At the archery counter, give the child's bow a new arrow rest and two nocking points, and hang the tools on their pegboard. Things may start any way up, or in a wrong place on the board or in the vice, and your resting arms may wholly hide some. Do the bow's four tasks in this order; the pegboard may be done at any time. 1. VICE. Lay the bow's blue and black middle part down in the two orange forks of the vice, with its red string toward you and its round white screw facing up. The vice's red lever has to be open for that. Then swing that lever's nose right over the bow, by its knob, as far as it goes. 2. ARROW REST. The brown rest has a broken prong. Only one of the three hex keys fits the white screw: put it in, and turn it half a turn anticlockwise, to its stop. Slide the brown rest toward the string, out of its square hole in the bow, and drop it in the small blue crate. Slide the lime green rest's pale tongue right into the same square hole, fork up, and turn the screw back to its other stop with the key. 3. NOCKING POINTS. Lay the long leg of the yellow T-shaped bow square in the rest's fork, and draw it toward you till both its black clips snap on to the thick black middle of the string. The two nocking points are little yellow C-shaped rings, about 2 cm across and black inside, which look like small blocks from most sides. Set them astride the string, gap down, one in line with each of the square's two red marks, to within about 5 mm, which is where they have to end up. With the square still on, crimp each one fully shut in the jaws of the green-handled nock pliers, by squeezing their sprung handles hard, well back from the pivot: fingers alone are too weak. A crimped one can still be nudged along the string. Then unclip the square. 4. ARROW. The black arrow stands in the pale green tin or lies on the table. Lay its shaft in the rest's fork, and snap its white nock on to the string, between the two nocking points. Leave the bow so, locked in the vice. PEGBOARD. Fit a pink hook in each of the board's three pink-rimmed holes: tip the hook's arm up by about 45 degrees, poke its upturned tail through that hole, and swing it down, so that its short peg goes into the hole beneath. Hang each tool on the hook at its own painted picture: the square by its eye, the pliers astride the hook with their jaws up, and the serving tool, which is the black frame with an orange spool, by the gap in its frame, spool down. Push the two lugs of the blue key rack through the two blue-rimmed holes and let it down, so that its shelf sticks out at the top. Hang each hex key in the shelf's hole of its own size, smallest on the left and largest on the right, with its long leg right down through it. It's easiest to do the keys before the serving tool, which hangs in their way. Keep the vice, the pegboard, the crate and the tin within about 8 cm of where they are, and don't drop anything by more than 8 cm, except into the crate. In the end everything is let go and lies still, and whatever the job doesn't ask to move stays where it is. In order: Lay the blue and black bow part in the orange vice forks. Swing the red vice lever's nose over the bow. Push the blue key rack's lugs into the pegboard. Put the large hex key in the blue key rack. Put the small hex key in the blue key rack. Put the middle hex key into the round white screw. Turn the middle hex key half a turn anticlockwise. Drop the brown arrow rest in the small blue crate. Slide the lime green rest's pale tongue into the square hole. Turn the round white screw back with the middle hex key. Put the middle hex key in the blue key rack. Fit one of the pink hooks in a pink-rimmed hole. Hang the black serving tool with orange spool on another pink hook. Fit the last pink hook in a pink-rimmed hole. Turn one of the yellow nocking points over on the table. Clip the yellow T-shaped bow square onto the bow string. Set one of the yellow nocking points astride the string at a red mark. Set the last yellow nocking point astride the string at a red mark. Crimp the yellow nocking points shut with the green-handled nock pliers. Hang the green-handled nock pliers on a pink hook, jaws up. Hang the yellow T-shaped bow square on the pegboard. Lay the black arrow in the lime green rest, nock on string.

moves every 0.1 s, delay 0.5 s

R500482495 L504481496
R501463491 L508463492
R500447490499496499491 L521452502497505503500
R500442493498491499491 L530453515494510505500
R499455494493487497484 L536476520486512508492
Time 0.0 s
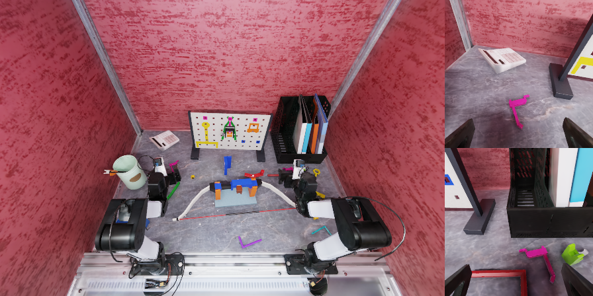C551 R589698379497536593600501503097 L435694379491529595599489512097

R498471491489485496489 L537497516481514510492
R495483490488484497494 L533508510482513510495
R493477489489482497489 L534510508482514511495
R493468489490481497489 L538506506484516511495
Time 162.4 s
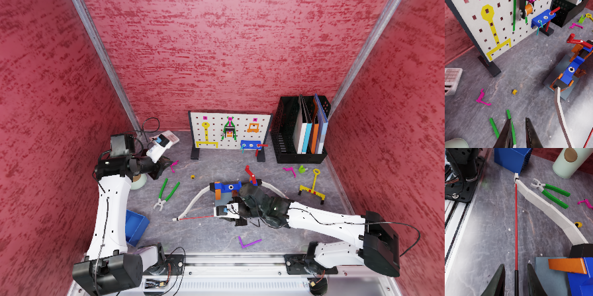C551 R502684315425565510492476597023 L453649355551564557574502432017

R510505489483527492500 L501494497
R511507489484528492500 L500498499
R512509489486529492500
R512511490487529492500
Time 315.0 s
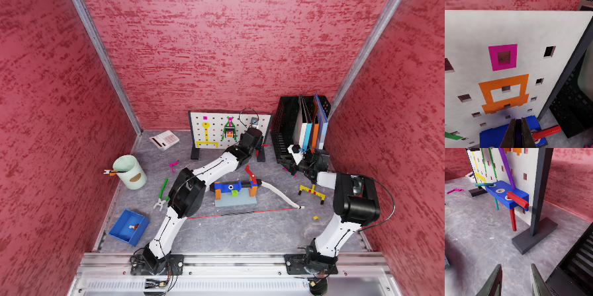C551 R578692391427531561564500577029 L544665411533535588594494467009

L492490494493504508493
L492490494496503505493
L492490495498502503493
L493490497
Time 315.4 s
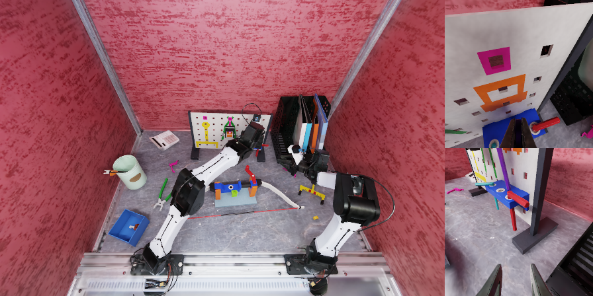C551 R578692391427531561564500577029 L544665410533545583593497464009

L493489497
L494489497
L494490498
L497487500
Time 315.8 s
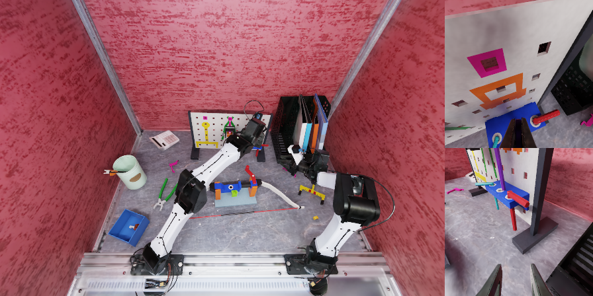C551 R578692391427531561564500577029 L544665410532553579592500462009

L499485499503500499493
L499485499503499499493
L499485499503499499493
L499486499503499499493
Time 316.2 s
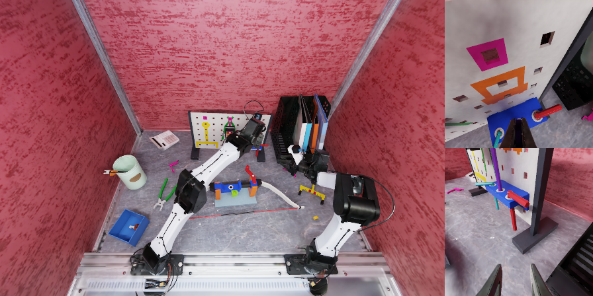C551 R578692391427531561564500577029 L543666409532556577592501461009

L499486500503499499493
L499489499503499499493
L499492500
L499495500
L498498501
L499500501502499499493
L499500501
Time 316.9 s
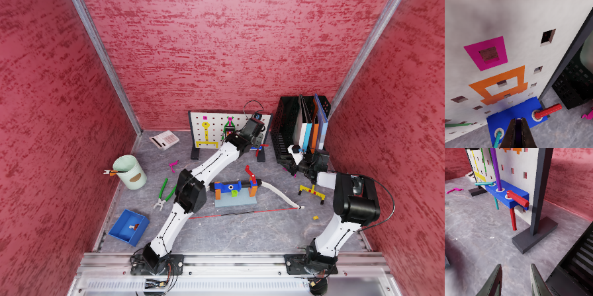C551 R578692391427532561564500577029 L543666409533556576592501460009

L499501500
L499503500
L499502501
L500499501502500498493
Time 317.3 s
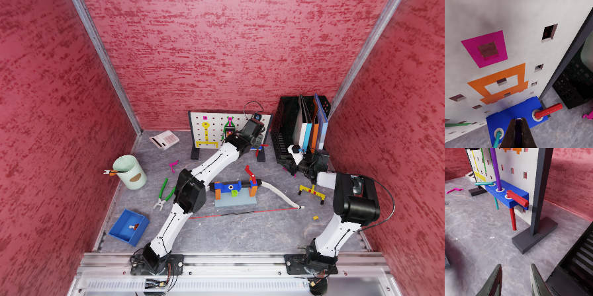C551 R578692391427532561564500577029 L543667409533556576592501460009

L499498501502500498493
L500499500503500498493
L500496500503500498493
L500494500502500498493
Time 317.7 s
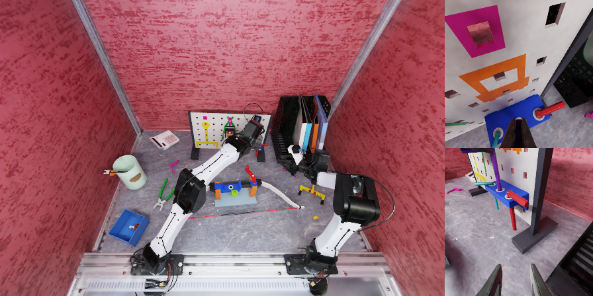C551 R578692391427532561564500577029 L543670409532557576592502460008

L500492500502500498493
L500492500502500498493
L500492500502500498493
L500492500502500498493
